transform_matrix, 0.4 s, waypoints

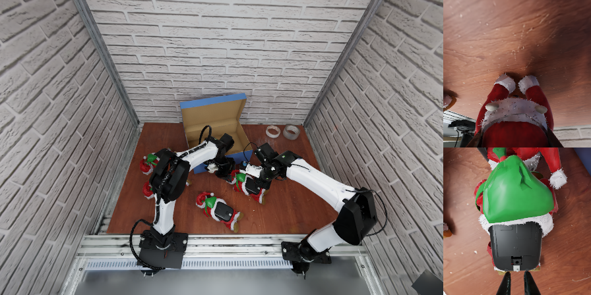R 255 -87 138, 14 21 -97, 94 -34 7, 14. L 297 31 93, -12 -46 -88, 96 -28 1, 48. Camera -135 83 886, 61 1 -79, 7 -100 4
right matrix: 0.316 0.938 0.142 0.255 0.918 -0.340 0.206 -0.087 0.242 0.065 -0.968 0.138; gripper: 0.014
left matrix: 0.250 0.961 -0.121 0.297 0.845 -0.277 -0.457 0.031 -0.473 0.011 -0.881 0.093; gripper: 0.048

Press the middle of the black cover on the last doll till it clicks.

right matrix: 0.313 0.940 0.136 0.255 0.919 -0.336 0.205 -0.089 0.238 0.061 -0.969 0.138; gripper: 0.018
left matrix: 0.248 0.961 -0.122 0.297 0.846 -0.276 -0.456 0.031 -0.472 0.010 -0.881 0.093; gripper: 0.047
